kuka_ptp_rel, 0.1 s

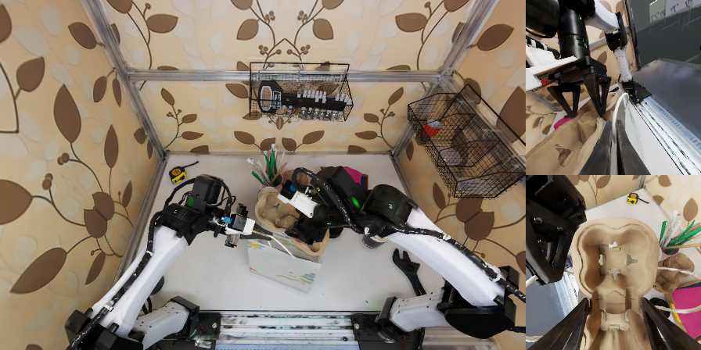R joints 53 82 99 -67 -6 -6, 194 -11 320, 29 57 -77, 89 -46 -1, 67. L joints -25 64 64 -49 75 68, 147 63 333, -23 -95 -19, -90 28 -34, 4. Camera -120 68 893, 63 1 -77, 1 -100 0

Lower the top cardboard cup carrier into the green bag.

R: PTP_REL {A1 0.07, A2 -0.12, A3 -2.08, A4 1.07, A5 -0.25, A6 -0.43}
R: GRIP(57.0)
L: GRIP(0.0)
